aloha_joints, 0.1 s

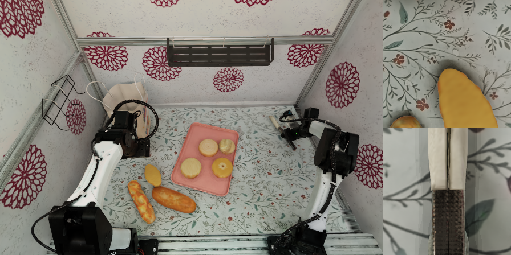R joints -19 133 96 -28 -18 -33, 519 -428 16, 50 16 -85, 32 -95 0, 19. L joints -2 79 71 -59 0 -7, 313 289 195, 40 -2 -91, 6 -100 5, 79. Camera -136 78 881, 64 -1 -77, -2 -100 -1
[-0.034, 1.380, 1.236, -1.029, 0.003, -0.123, 0.84, -0.336, 2.326, 1.668, -0.494, -0.318, -0.580, 0.21]

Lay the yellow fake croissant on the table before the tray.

[-0.124, 1.414, 1.203, -1.107, -0.049, -0.192, 0.92, -0.336, 2.326, 1.668, -0.494, -0.318, -0.580, 0.14]
